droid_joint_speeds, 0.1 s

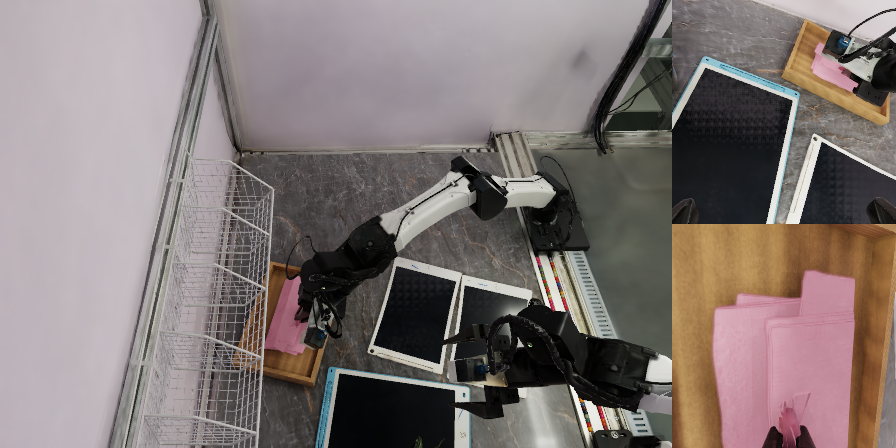R joints 28 152 138 -41 10 -55, 581 -29 42, 58 11 -81, 81 -21 55, 9. L joints -31 65 49 -22 -15 -35, 320 161 202, 77 -18 -62, 5 -94 33, 90. Camera 520 483 1023, -1 -61 -79, -100 2 0

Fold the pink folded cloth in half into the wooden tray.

[0.00, -0.03, -0.05, 0.05, -0.01, 0.01, 1.00, 0.00, 0.00, 0.00, 0.00, 0.00, 0.00, 0.00]
